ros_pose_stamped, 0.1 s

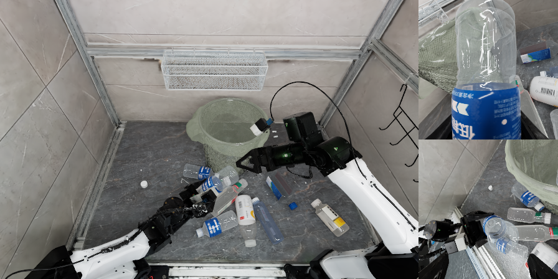R 256 -48 334, 20 79 -58, 56 -58 -59, 89. L 241 68 187, 74 -64 -17, -63 -60 -50, 61. Camera -115 74 874, 65 -1 -76, 0 -100 1
right_pose: {position: {x: 0.2559, y: -0.0475, z: 0.3344}, orientation: {x: -0.862, y: -0.223, z: -0.219, w: 0.400}}
right_gripper: {position: 0.0891}
left_pose: {position: {x: 0.2412, y: 0.0677, z: 0.1868}, orientation: {x: 0.623, y: -0.445, z: 0.641, w: 0.060}}
left_gripper: {position: 0.0606}

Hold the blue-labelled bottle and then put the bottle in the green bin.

right_pose: {position: {x: 0.2559, y: -0.0476, z: 0.3344}, orientation: {x: -0.862, y: -0.222, z: -0.220, w: 0.400}}
right_gripper: {position: 0.0903}
left_pose: {position: {x: 0.2381, y: 0.0639, z: 0.2168}, orientation: {x: 0.588, y: -0.430, z: 0.681, w: 0.075}}
left_gripper: {position: 0.0204}
